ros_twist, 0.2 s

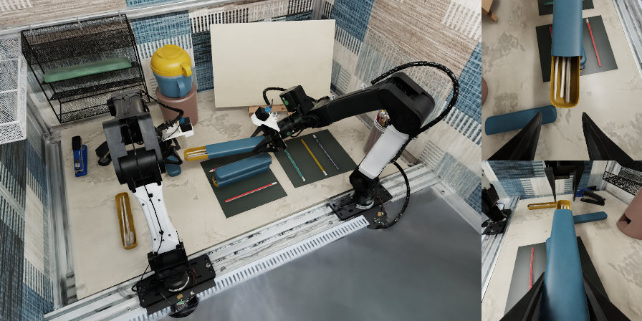R 262 -53 122, 18 87 -47, 98 -21 -1, 47. L 320 185 127, -10 -55 -83, -98 21 -2, 57. Camera -382 294 851, 61 -28 -74, -42 -91 0

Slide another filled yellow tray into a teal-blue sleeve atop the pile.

right_twist: {linear: {x: 0.000, y: 0.000, z: 0.000}, angular: {x: 0.00, y: 0.00, z: 0.00}}
right_gripper: {position: 0.001}
left_twist: {linear: {x: 0.005, y: 0.028, z: -0.005}, angular: {x: -0.12, y: 0.04, z: 0.01}}
left_gripper: {position: 0.058}
